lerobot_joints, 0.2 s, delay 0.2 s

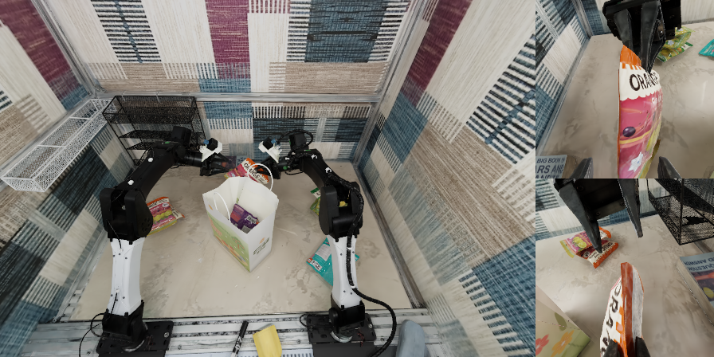R joints 11 129 114 -35 -66 -39, 497 -60 208, 10 94 -32, 98 -16 -16, 11. L joints -10 133 129 -51 61 62, 505 65 223, 11 -91 -40, -99 -5 -16, 45. Camera -109 -69 807, 68 -3 -73, -4 -100 1
{"right_j1.pos": 10.8, "right_j2.pos": 128.5, "right_j3.pos": 113.9, "right_j4.pos": -34.9, "right_j5.pos": -65.6, "right_j6.pos": -38.6, "right_grip.pos": 12, "left_j1.pos": -10.2, "left_j2.pos": 132.9, "left_j3.pos": 128.6, "left_j4.pos": -50.7, "left_j5.pos": 61.3, "left_j6.pos": 62.4, "left_grip.pos": 48}

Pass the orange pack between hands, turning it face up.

{"right_j1.pos": 10.7, "right_j2.pos": 127.3, "right_j3.pos": 113.3, "right_j4.pos": -34.6, "right_j5.pos": -67.4, "right_j6.pos": -38.4, "right_grip.pos": 9, "left_j1.pos": -10.2, "left_j2.pos": 132.9, "left_j3.pos": 128.6, "left_j4.pos": -50.7, "left_j5.pos": 61.3, "left_j6.pos": 62.4, "left_grip.pos": 49}
